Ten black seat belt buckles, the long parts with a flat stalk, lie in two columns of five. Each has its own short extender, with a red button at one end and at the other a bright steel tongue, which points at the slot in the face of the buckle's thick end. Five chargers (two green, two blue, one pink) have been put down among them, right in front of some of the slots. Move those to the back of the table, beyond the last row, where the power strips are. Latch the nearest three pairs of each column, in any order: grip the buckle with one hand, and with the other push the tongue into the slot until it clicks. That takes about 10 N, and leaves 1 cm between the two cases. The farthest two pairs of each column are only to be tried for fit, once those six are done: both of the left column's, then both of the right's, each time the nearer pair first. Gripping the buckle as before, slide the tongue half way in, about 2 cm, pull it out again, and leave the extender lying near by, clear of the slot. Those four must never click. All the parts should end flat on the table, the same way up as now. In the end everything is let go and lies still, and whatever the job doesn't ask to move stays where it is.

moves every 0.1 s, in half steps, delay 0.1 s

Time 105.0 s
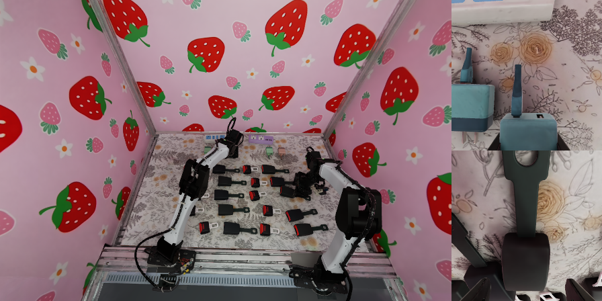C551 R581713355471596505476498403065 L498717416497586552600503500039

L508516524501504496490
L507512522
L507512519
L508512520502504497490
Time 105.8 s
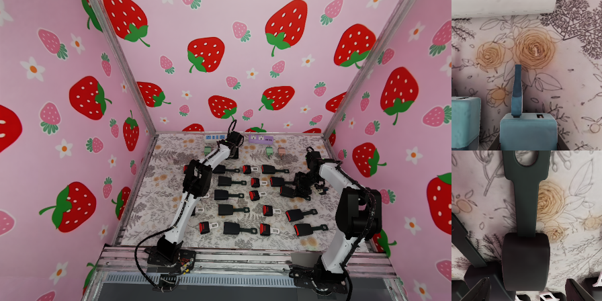C551 R581713355471596505476498403065 L499723420497586551600504500039

L504502515502504497490
L504500512502506497490
L504500512502506497490
L504500512502506497490
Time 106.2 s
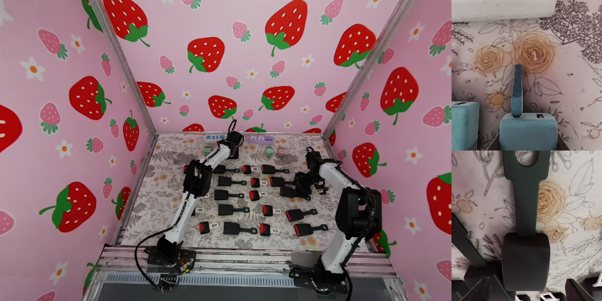C551 R581713355471596505476498403065 L499723420497586551600504500039

L504500512501504496490
L504500512
L504500508
L503500502
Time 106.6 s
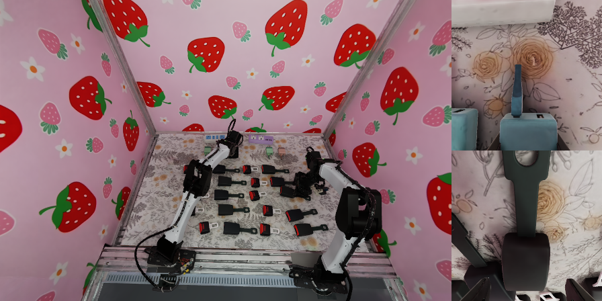C551 R581713355471596505476498403065 L499724421499586551600502498039

hold
hold
hold
L501500498500500500523
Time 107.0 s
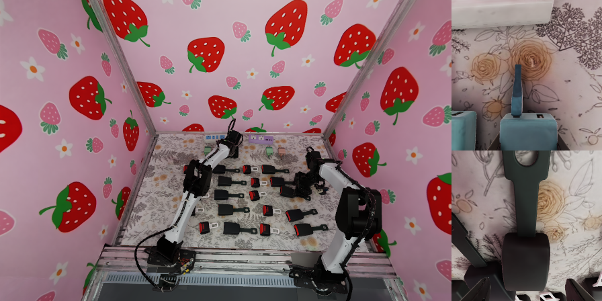C551 R581713355471596505476498403065 L499724422500586551600502498039

L501500498500500500523
L505470496500500500516
L508440491
L511420488
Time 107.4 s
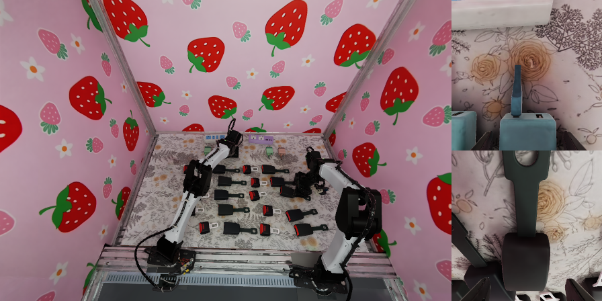C551 R581713355471596505476498403065 L500720422500585552600501498061

L511416469
L510424449495498504500
L512428436492500504500
L522428421498512503500
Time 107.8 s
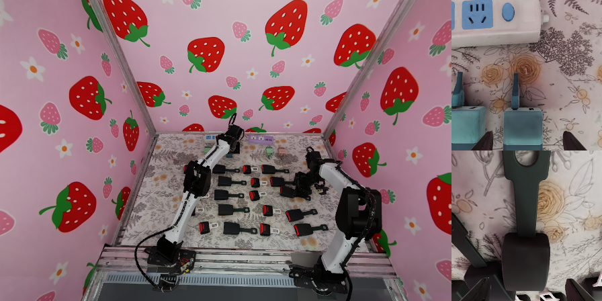C551 R581713355471596505476498403065 L501713421501586551600501497061

L526432411506522502500
L523444419510524499500
L537450431516534494500
L547458437518540491500
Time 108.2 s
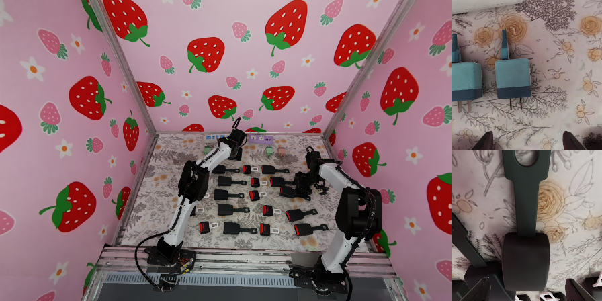C551 R581713355471596505476498403065 L503710407503588548599504487061

L538464451516534491500
L543462447518538491500
L548458443519544489500
L546462425518550488500
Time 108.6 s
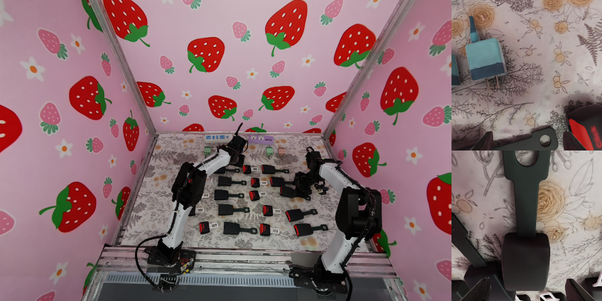C551 R581713355471596505476498403065 L507711398513586549595503470061

L552458422518554488500
L555458421519556486500
L555460421519558486500
L552466419517558485500
